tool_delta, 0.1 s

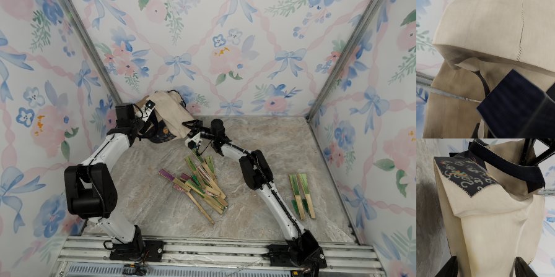R -141 716 643, -96 -7 29, 9 -100 3, 52. L -327 621 626, -3 50 87, 76 58 -30, 7. Camera 850, -2 78 62, 100 3 0

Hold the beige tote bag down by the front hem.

R500500500500500500463 L501499500500501500493
